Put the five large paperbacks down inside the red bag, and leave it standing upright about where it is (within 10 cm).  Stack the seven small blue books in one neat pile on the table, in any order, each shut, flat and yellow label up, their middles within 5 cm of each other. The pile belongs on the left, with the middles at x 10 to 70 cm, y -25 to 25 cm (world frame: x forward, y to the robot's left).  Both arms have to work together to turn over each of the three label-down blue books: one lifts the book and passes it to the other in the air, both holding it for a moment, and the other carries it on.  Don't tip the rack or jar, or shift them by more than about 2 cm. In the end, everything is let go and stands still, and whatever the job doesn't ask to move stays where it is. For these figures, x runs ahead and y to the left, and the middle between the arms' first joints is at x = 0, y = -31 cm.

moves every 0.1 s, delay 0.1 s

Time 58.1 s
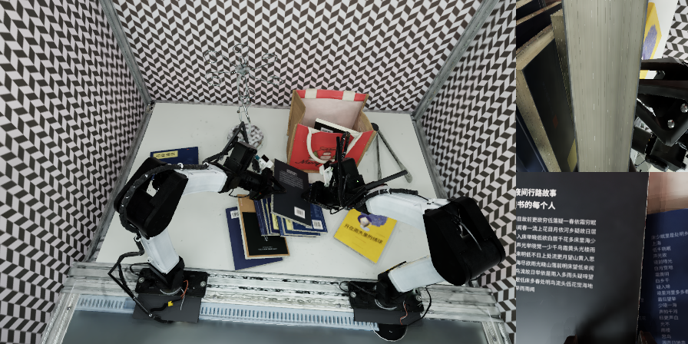C556 R543703358448578535583556497033 L524691363587549502549413508010

R507490485499491502500 L499485500501499491491
R524480486500490502500 L496477498499498492491
R539474489502490502500 L494470497496498492491
R548477490506487500500 L494449494498497489491
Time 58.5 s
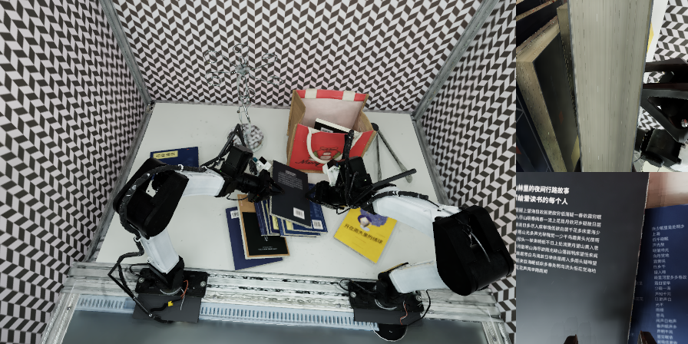C556 R550697357445576534582558502033 L523691362589546502545411511010

R546478488510483499500 L495431492501497486491
R529471482523473497506 L494415485505494482491
R515461477535466496506 L492407480506491479491
R499453467548459493507 L489407470506490476491
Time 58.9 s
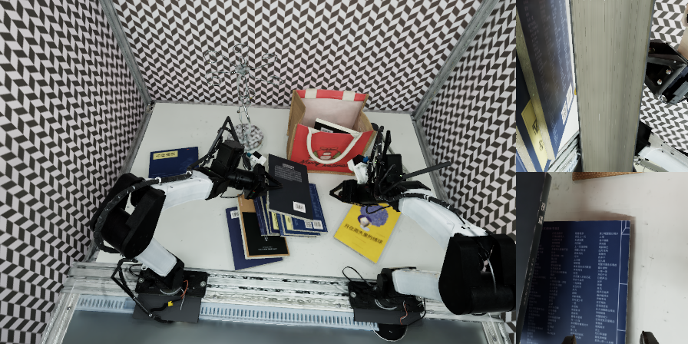C556 R565689355443571541582552524038 L519672358593535509534407512010

R490455457554456491500 L489407467507490474491
R487457454557457486506 L491408481509493474491
R486457455559459484500 L491408499510494474491
R485454464563462480500 L492423525509495479491
